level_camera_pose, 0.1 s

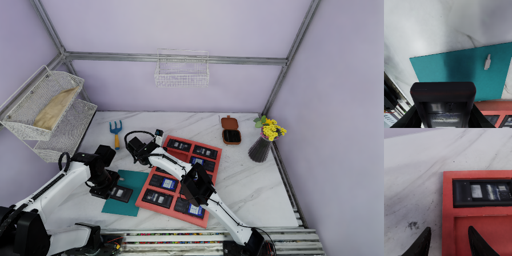R -137 801 533, 22 67 70, 96 -2 -28, 48. L -323 773 298, 0 100 0, 25 0 97, 55. Camera 862, 3 76 65, 100 -3 0
R466700383522567570596498472048 L419693324500600500525500597055

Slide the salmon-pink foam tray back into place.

R465704384522567571596499472046 L419693324500600499525501597040
